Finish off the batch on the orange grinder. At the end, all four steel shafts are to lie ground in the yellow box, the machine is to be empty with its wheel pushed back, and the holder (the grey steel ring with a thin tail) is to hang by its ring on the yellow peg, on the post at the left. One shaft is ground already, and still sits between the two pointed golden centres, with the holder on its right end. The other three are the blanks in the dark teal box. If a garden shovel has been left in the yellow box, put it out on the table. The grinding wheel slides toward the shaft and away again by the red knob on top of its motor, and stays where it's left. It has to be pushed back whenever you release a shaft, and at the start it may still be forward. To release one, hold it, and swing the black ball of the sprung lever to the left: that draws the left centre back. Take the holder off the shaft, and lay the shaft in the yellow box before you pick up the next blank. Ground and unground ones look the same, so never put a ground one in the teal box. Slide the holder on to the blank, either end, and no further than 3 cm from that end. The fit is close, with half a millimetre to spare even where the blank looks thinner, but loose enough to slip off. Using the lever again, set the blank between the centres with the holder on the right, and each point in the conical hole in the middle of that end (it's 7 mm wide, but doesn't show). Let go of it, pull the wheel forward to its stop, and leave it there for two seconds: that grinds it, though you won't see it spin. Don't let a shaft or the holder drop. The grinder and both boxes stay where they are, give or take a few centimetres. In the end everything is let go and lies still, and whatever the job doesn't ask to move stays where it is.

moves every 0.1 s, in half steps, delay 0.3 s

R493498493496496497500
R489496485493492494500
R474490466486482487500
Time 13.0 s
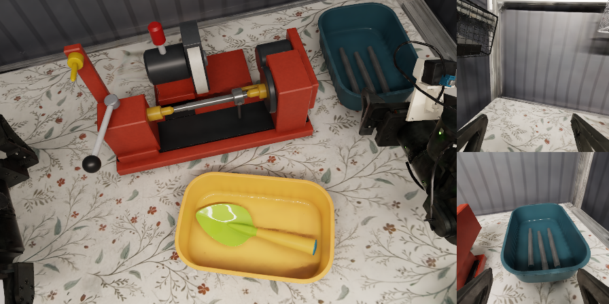C561 R562627347490523597599512508093 L395604319457484589590491542093

R463486452482474480500
R449492439475466474500
R441508431465460470500
R441518429460458467500
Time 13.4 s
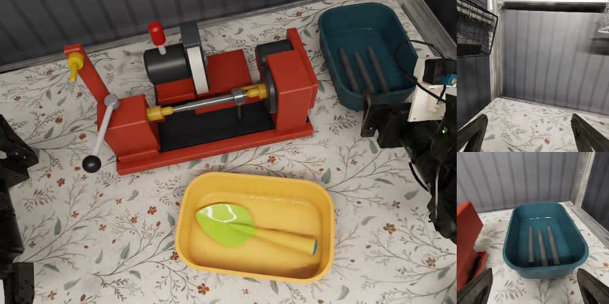C561 R560622343485525596599508513093 L395604319457484589590491542093

R441518427458458465500
R445518421458458465500
R445518417458458465500
R450516416458460465500
